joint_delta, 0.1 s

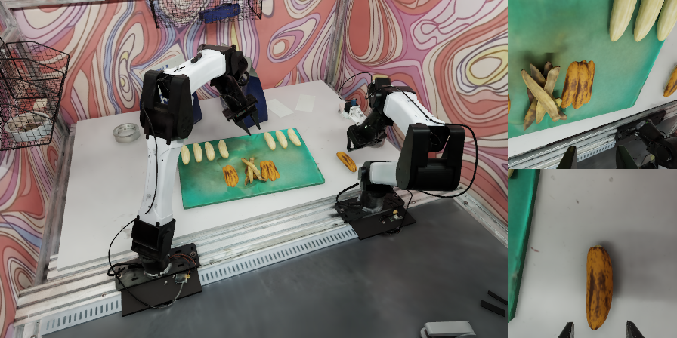R joints -21 42 34 -60 -10 -23, 164 -340 92, 40 3 -91, 6 -100 0, 39. L joints -42 121 115 -76 25 -45, 279 -40 154, -19 -41 -89, 7 -91 40, 30. Camera -475 210 709, 70 -23 -67, -32 -95 -1

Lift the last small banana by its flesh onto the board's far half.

R488476473525488496501 L500500500500500500501
